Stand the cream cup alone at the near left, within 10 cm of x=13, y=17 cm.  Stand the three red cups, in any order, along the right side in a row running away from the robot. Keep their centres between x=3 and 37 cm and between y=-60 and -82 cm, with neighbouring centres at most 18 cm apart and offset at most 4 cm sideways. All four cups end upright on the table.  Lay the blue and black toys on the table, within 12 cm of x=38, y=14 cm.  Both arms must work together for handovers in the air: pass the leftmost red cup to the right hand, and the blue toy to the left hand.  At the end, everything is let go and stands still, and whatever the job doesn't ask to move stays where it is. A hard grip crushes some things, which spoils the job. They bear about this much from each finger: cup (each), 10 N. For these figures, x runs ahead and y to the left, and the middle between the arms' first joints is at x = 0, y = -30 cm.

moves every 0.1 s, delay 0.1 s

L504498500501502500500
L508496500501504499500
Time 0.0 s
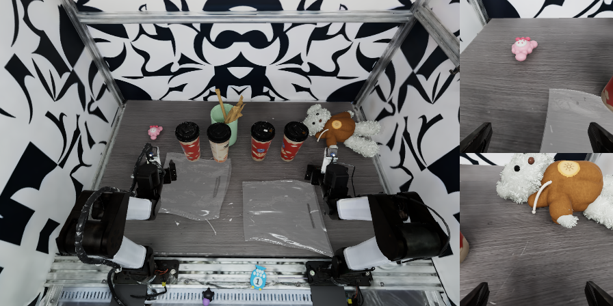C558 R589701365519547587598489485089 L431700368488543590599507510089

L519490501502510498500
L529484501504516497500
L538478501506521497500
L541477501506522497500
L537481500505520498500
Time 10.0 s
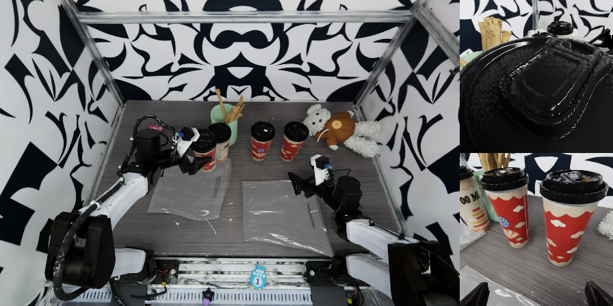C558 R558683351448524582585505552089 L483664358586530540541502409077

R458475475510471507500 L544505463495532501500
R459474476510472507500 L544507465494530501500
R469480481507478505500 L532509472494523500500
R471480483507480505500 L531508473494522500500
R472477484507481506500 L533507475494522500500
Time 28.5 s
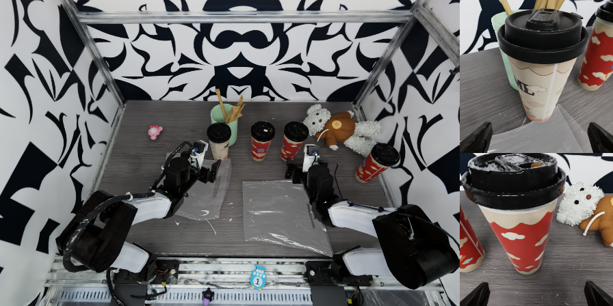C558 R564688364497536593600499504088 L481686366545533583588500452088

R494490501503497501500
R497492502503498501500
R499495501
hold
hold
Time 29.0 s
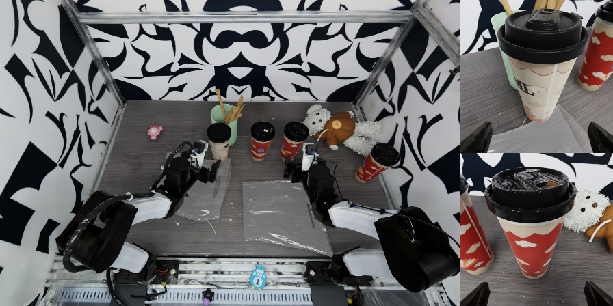C558 R562685365493532594600499508088 L481686366545533583588500452088

R502501500
R502502500
R502502499
R501502499
R501502499
R501502499
R501502499
R501502499
R501502499
R500502499
R500502499
R500502499
R501502500
R499501504 L502500504
R497500509499501500500 L505499508
R494499520 L511498518
R492497531499503500500 L516498527
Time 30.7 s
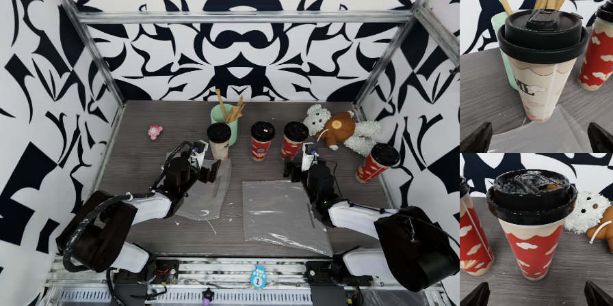C558 R561685368493532594600499508088 L482685368545533583588500452088

R494498532499503500500 L518499529
R496500528 L515502525
R500503523499503499500 L512503521
R501505521499503499500 L510504520
R503503516499503499500 L508504515
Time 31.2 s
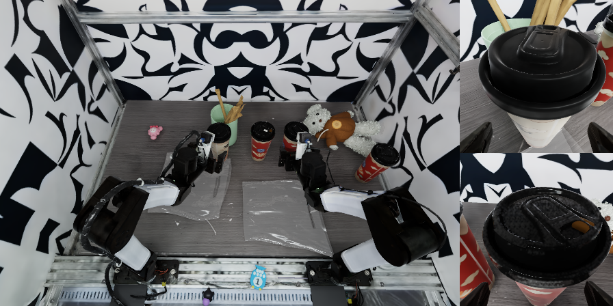C558 R558685376494533594600499507088 L487685376546532583588500452088

R503501515 L507504513
R503500514 L507504512
R502502515 L508504513
R502504513 L507504512
R501503513 L506505511
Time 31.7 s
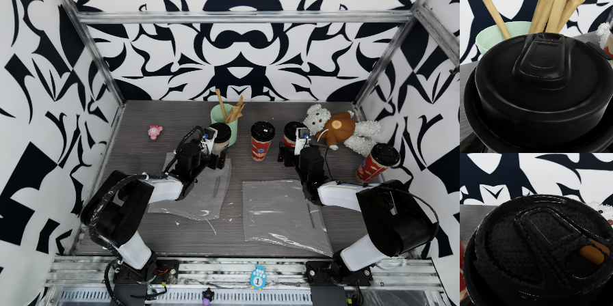C558 R559685381495533594600499505088 L488685380546532583588500452088

R501502513499502500500 L506505512
R501502513 L507505512
R501503510 L506505510
R502505507 L504505507
R502506505 L503505505
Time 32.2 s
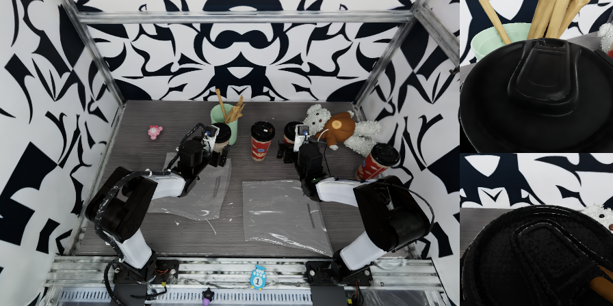C558 R558684383496532595600500505088 L489685382546532583588501452088

R502505505 L503504505
R502505505 L503504505
R502505504 L503504505
R501504502 L503504504
R501502501 L502503502
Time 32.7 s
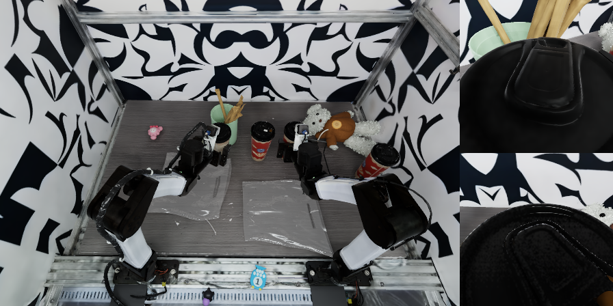C558 R559685384496533594600499504088 L490686383545533583588501452088

hold
hold
hold
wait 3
R500499500501501500488 L500500500500500500488
R500499500501501500488 L500500500500500500488
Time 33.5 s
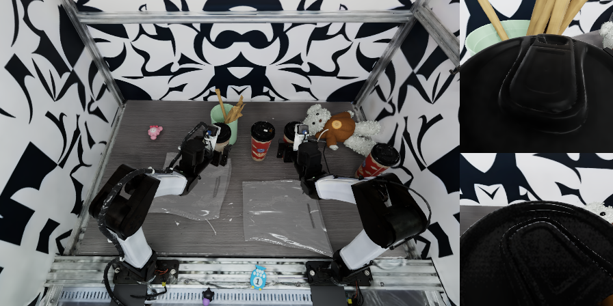C558 R559685384497534594600499504080 L490686383545533583588500452080

R500499500501500500493 L500499500500500500493
hold
hold
hold
hold
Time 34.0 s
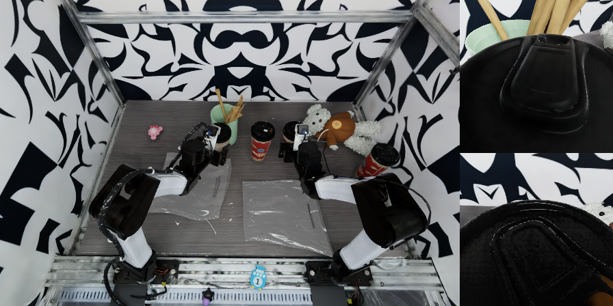C558 R559685384497533594600499504077 L490686383545533583588500452077

hold
R499494499 L500494500
R500489499 L500489500
R500477493 L497477494
R500465487 L494466488
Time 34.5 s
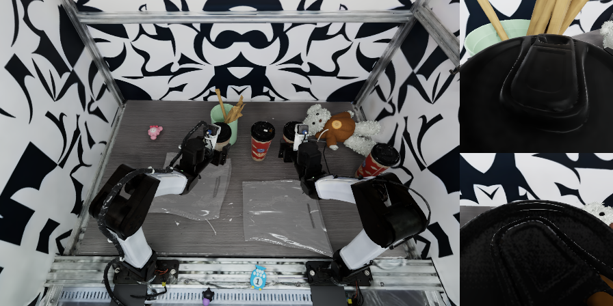C558 R559684384497534594600499504077 L490685382545535582588500452077

R500463485 L492463485
R501468485 L493467486
R500484490 L495484490
R499496493 L496497493
R498498495 L497501494
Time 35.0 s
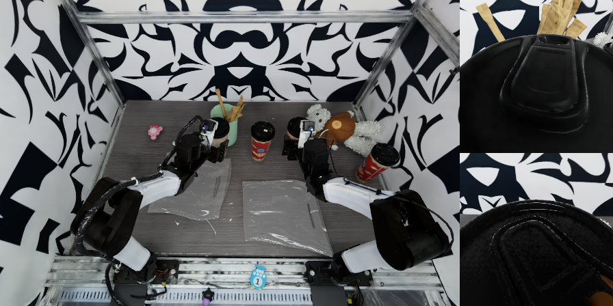C558 R560676380497532595600499503077 L489676380545533583588500452077

R498495496 L498498495
R498493497 L498496496
R498493497 L498496496
R498492498 L498495496
R499492499 L498495497
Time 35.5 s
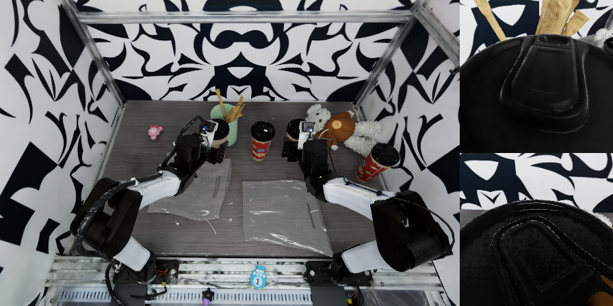C558 R560676380497534594600498503077 L488677379545534582588500452077

R499495500 L499496499
R500497500
R499498501
R499498501
R500498501
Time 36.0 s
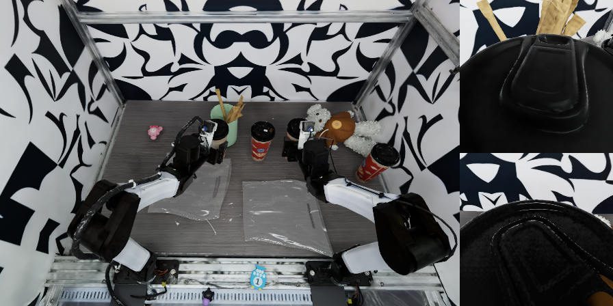C558 R560675379497533594600499503077 L488676378545534583588500452077

hold
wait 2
R503500498500502500500 L494499498501497500500
R506500496 L489499495500495500500
R513502491500506500500 L476499488500489500500
R518505486499509500500 L466496484501484499500
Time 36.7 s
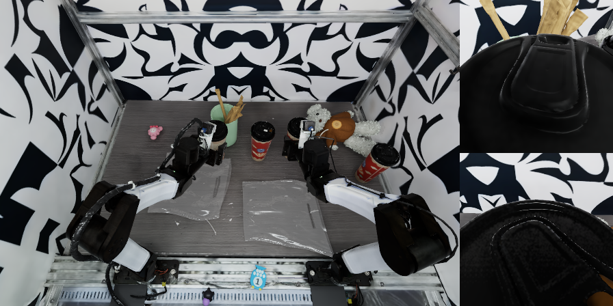C558 R561673379500531595600500500077 L484676376541534585590501456077

R519510485498509499500 L468497486501485499500
R523515481497510499500 L465498487500483499500
R527517477496512499500 L462500487500481500500
R528517476496513499500 L462501485499481500500
R532515476497515499500 L459502483498479500500
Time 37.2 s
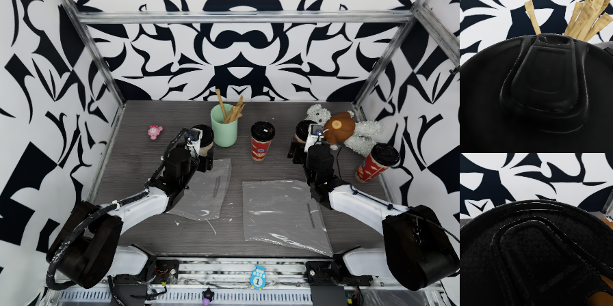C558 R568673373510530595599500489077 L473674370526531592596501473077

R535516475496516499500 L456505482497477500500
R533518476496515498500 L459508483496479501500
R534518475496515498500 L457510482496478501500
R535518474496516498500 L456511480496477502500
R533519476495515498500 L460511481496479502500
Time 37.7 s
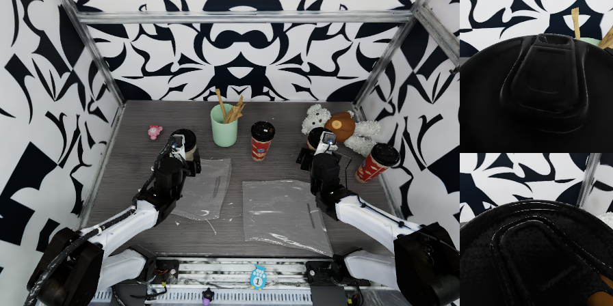C558 R577673365525529592596501474077 L458672363503529596600499497077

R536517475495517499500 L458510480495478502500
R539518473495518499500 L456510479495477501500
R535519475495516498500 L461511481495479502500
R537520474494516498500 L459512479495478502500
R537520473494517498500 L456513477494476502500
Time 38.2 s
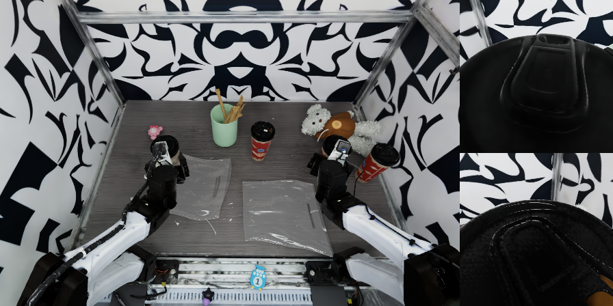C558 R588673358541529587590502457077 L445672357481529594598498520077

R534519475494515498500 L459513479494479502500
R535518474494516498500 L456511477495477502500
R537519473494517498500 L454512476494476503500
R533519475494515498500 L460512477494479503500
R534519474493516498500 L458511476494478503500
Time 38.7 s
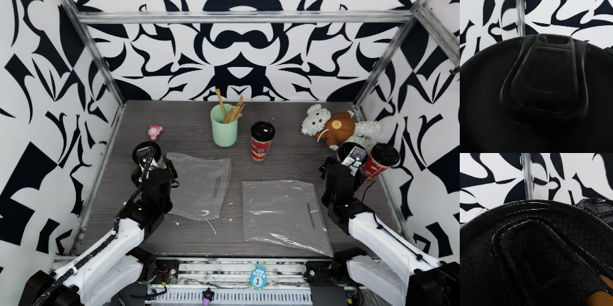C558 R600673350556529578581503441077 L431672350459529586590497544077

R535518473493516498500 L456511474494477502500
R532517475493515498500 L459511476494479503500
R534517474494516499500 L458511474494478503500
R534516475493516499500 L458510472494477502500
R532516476493515499500 L461510474494479502500
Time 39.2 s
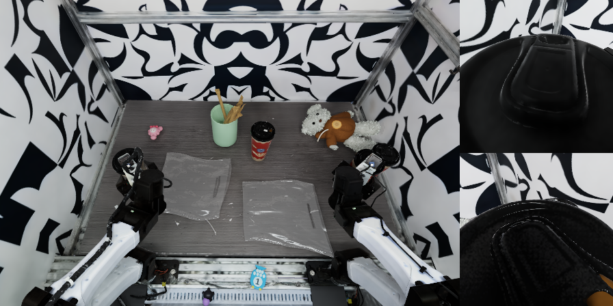C558 R612673342570529565567503426077 L415672343437530572575497566077

R532514478493515499500 L460509473494479502500
R533510480494515499500 L459507472494479502500
R531509482494514499500 L462506474495480502500
R530506485495513499500 L462505473495480502500
R528505488495513499500 L461505472494480502500
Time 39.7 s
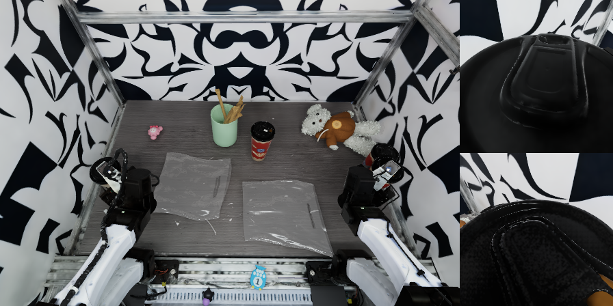C558 R623674337580530552555502416077 L402673336423531557558497581077

R527504490495512500500 L462505473494480502500
R523510491496511500500 L463508473494481501500
R520515492496509500500 L465510475494482501500
R516518493497508500500 L469510478495484501500
R512521494497506499500 L478517485495489501500
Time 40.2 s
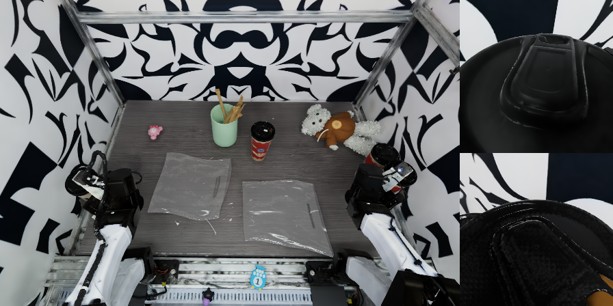C558 R631675334585532541544500410077 L386673326411530535535496594077

R508522494498504499500 L487522491495494500500
R506524493497503500500 L491523493496496500500
R505522493497503500500 L493519495497497500500
R504519494497503500500 L494514497498498500500
R503517494497502500500 L495509499
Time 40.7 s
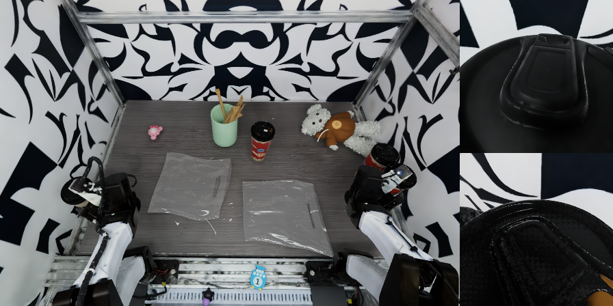C558 R632679335586531540542501409077 L383681324409531528529499596077

R503517493497502500500 L497509499497499500500
R503516492496502500500 L498511498496500500500
R503518492496502500500 L499514498495500500500
R503519492495502500500 L499515497495500500500
R503519492495502500500 L499513498495499500500
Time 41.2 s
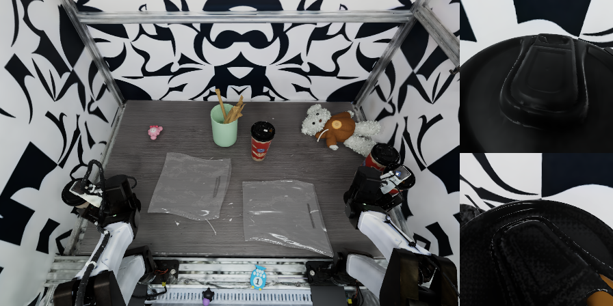C558 R633681335586530540542502409077 L382684324409531528529498596077

R503517492495502500500 L499509498496499500500
R503514492496502500500 L499506498496499500500
R503514491495502500500 L499505497496499500500
R503514491495502500500 L499506496496499500500
R503515491494502500500 L499506496495499500500
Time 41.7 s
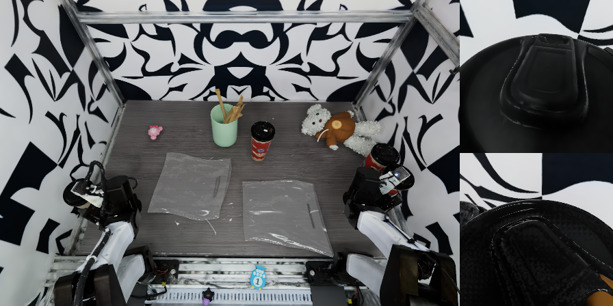C558 R633682334586530540541502409077 L382685324409531529529497596077

R502512493495502500500 L499507496495499500500
R501507496497501500500 L499505497495499500500
R501502497 L499504497496499500500
R501501498 L499502497
L499501497
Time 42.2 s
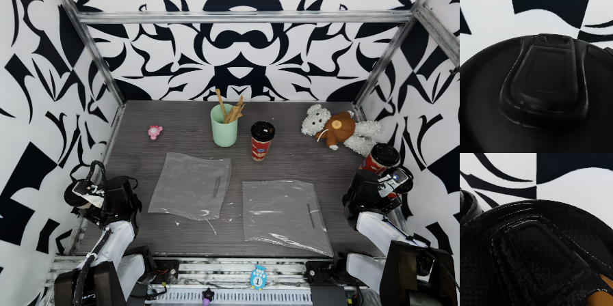C558 R633685333587532538540499408077 L382686324409531528529500596077

L499501497
L499501498
hold
hold
hold
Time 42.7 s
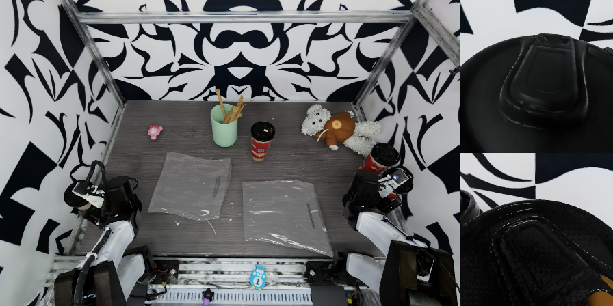C558 R633685333587532537540498408077 L382686323409532527528501596077

hold
R500499500500500500512 L500500500500500500512
R500499500500500500512 L500500500500500500512
R500499500500500500507 L500500500500500500507
hold
hold
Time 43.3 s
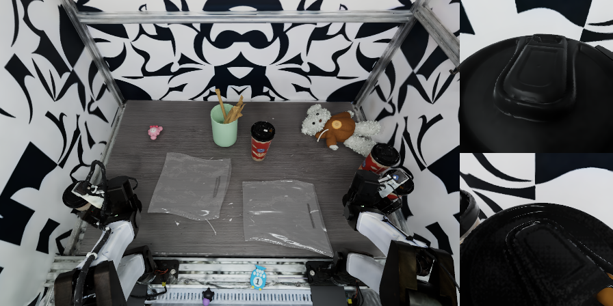C558 R633685333587532537540498408088 L382686323409532526528502596088

hold
R497500499500499500500 L504500500500503499500
R495500498500498500500 L508500499500505499500
R491501497499496500500 L513500498500507500500
R489504495498494500500 L517502498500510499500
R486506495497493500500 L521504498498512499500
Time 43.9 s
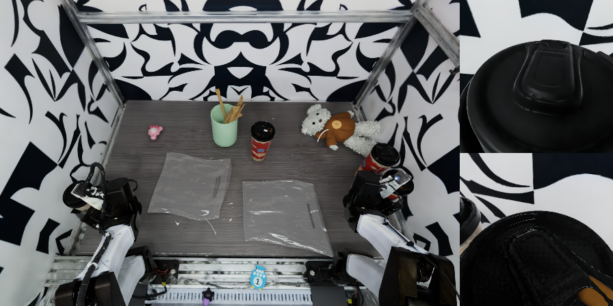C558 R632683331587530539541500409088 L384685322410530530532500595088

R484507496497492501500 L523504498498514499500
R482507497497490501500 L532501497497519498500
R481506496496489501500 L539499495495522497500
R476504495496485502500 L546505496489523495500
R472502495495482502500 L547514495482521492500
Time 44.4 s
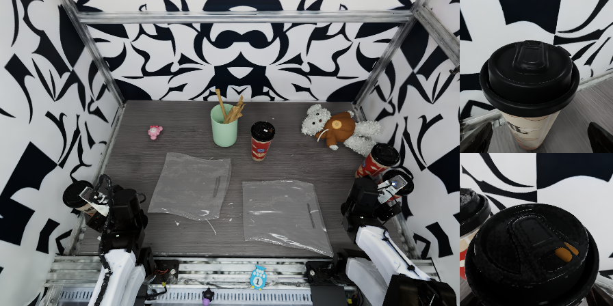C558 R627680328583528549550502413088 L398681322421531554556498583088

R477505497494485502500 L532515493482513494500
R470510501492483502500 L529514488484509493500
R463515505490481501500 L530515487484509492500
R468514505492484501500 L525510491488507494500
R467512507494485501500 L523508491489505493472
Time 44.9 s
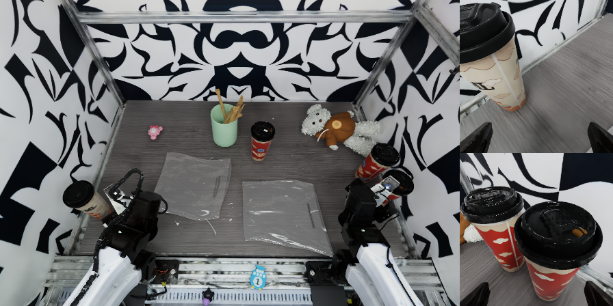C558 R616678329572528564566502425088 L412686321435548559571512569082

R465512510494487501500 L525510490489505491472
R466513511494488501500 L526507493490507491485
R465509513496489501500 L529509493489508490500
R465503514500490501500 L531510491488509489500
R468498513502491501500 L530509492488508490500
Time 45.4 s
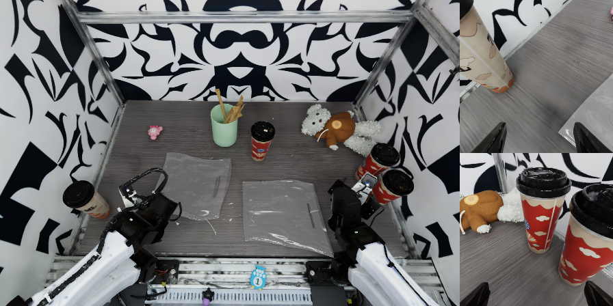C558 R602684334559533574579494439088 L423689319446561558580516558061

R465493516504490502500 L532510490487509490500
R464490518505490503500 L532510486485509490500
R466489518505490504500 L529509486487508491500
R463492518504489504500 L530508482486509491500
R460492519505488504500 L532508478484510491500
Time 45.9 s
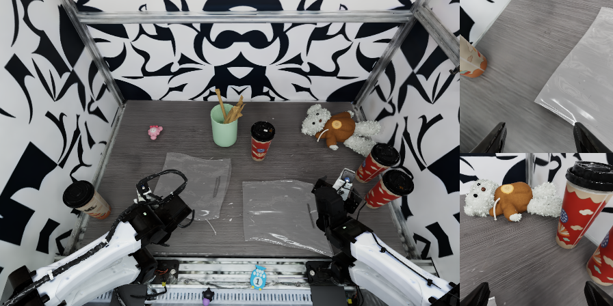C558 R591685338549534580586493450088 L434692317459572555588516544061

R462491518505489504500 L529506478485509492500
R460490519505488505500 L530506474484508493500
R457491520504487504500 L531507469483509493500
R459490519504487504500 L527506471485508494500
R456493519503485504500 L526505467485507494500
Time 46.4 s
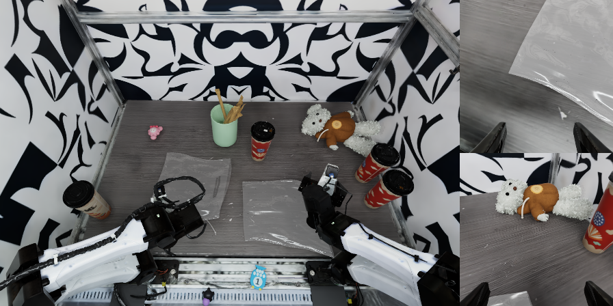C558 R577685344537533587593494463088 L447695309474584548596516525061

R455493519503484504500 L525505464484508495500
R455494519502484504500 L525503464484508495500
R453494519502484504500 L524503462484507496500
R452494519502484504500 L524502460484507496500
R451495518502483504500 L524502458484508497500
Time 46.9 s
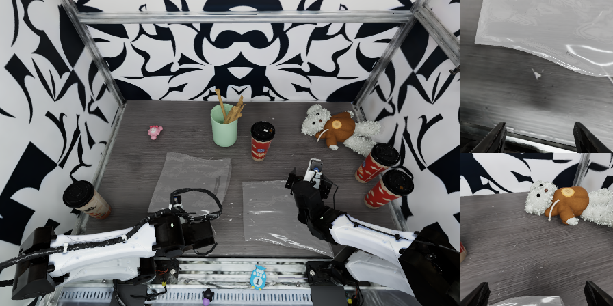C558 R565685350524533591597495477088 L459697298485592537599514507061

R452495517502483504500 L522501457484507497500
R452495517502483504500 L522501456484507497500
R451494517501483503500 L522501454484507497500
R460495513501486503500 L516500465487504498500
R461495511501486503500 L517500464488504498500
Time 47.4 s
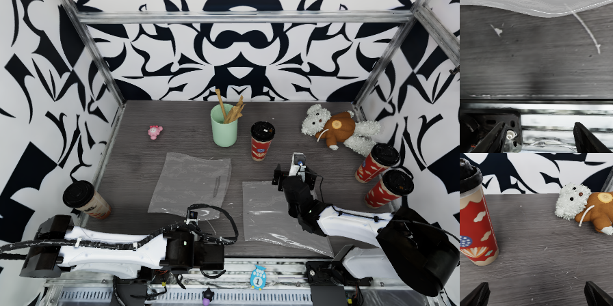C558 R552685356509533594600496491088 L468698283492597524599510490061

R460497511501486503500 L519499462488505498500
R455499513501484502500 L522499455486507497500
R461498511501486503500 L518499463488505498500
R465497508501487503500 L515499466489504498500
R469496506501489503500 L513498469490503499500
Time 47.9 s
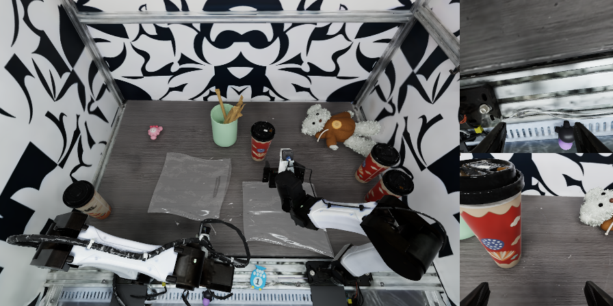C558 R542686361498533594600496503088 L476699270497599512597506478061

R470497506501490503500 L512498470490503499500
R472498505500490502500 L511497473491503499500
R475499504500491502500 L508498476492502500500
R477498504500492502500 L506497479493502500500
R480499502500493502500 L503497484495500500500
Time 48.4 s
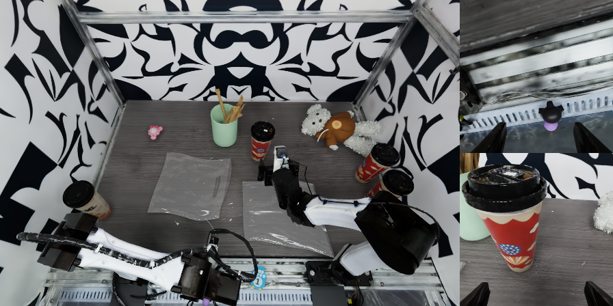C558 R538685362493533594600497508088 L480699264499600506596503473061

R480500502500493502500 L502497485495500500500
R480500502500493502500 L502497485495500501500
R479500502500493502500 L503497485495501501500
R479499502500493502500 L504497484495501501500
R480499502500493502500 L503497485495501501500
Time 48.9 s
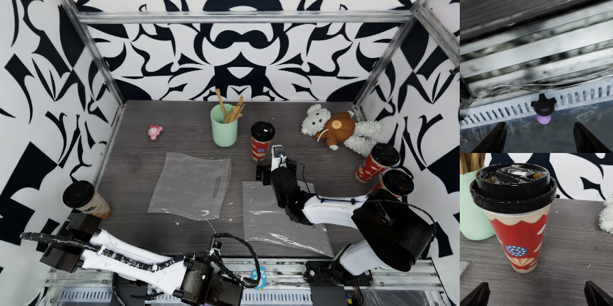C558 R536686363491533594599497510088 L482699261500600503596501471061

R482499502500494502500 L501497488496500501500
R484499501500495502500 L499497490496500501500
R485499500500495502500 L498497492497500501500
R485499500500495502500 L498497492497500502500
R485499500500495502500 L497497492497500502500
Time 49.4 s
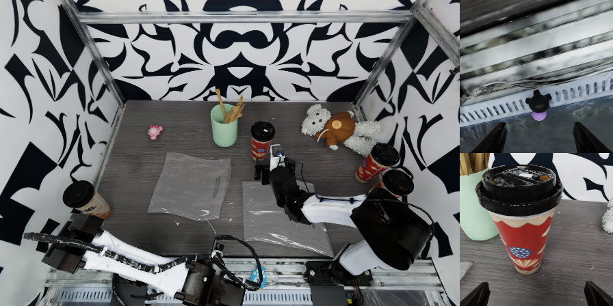C558 R535686363490533594599497512088 L483699259501600502595500470061

R488500500500496502500 L497498494
R493500500 L496499497
R497500500 L496500499
L497500500
L498500500
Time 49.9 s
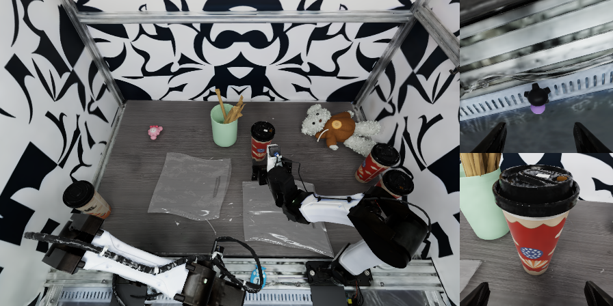C558 R532686363486533593599499516088 L482699257499600499595501470061

hold
hold
hold
hold
R499499506 L500502500
R497499511500501500500 L500504499
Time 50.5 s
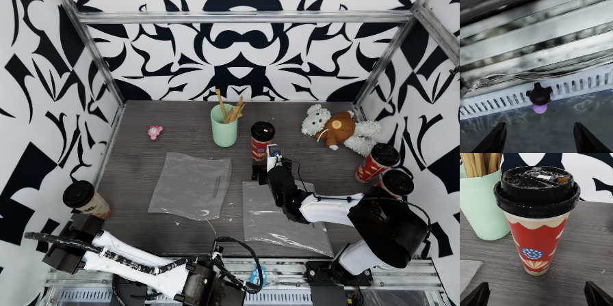C558 R531685364485532593599499516088 L482699257499600499595501470061

R495498523500503500500 L500509497
R495498530500504499500 L499514496
R499500524499504499500 L499513497
R504503521498504498500 L498519497
R506506518498504497500 L499522497
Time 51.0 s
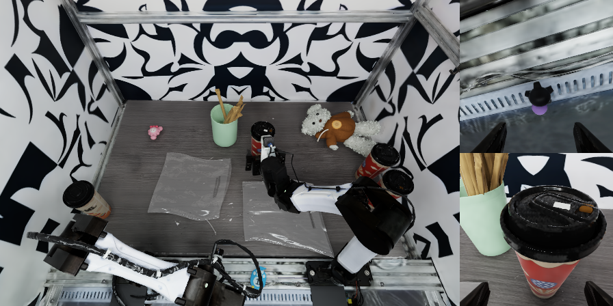C558 R527683373487530594599501513088 L482701256498600500595501470061

R505508520497504497500 L499526497
R506509520497503497500 L500524498
R507508513497503497500 L502517499
R507507511498502498500 L502514499
R506507510498502498500 L501513500
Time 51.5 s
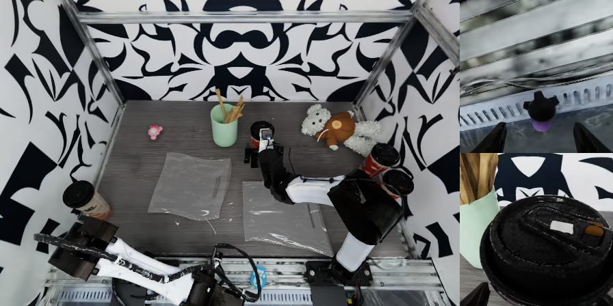C558 R527683379490531595599500510088 L481708255498600500595502470061

R505507511498502498500 L499514500
R506506510498502498500 L498513501
R505506509498502498500 L499511501
R506507509498502497500 L499510501
R506508511497502497500 L498510501
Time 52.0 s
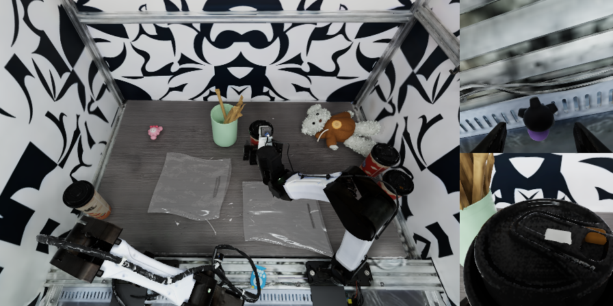C558 R526684383491530595600501509088 L482710255499600499595501470061

R507508508497502497500 L498509501
R507507505497502497500 L497508501
R507507502498501497500 L497506501
R507507501498501498500 L497506502
R507507501498501498500 L496506502
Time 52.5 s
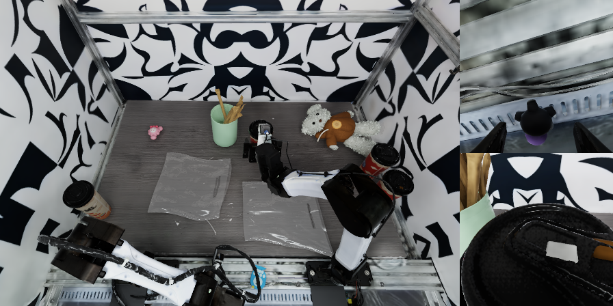C558 R527684384492531595600500508088 L482711255499600499595501470061

R507507501498501498500 L496506502
R506507501498501498500 L497505502
R504506500 L500502501
R502505499
R501503498
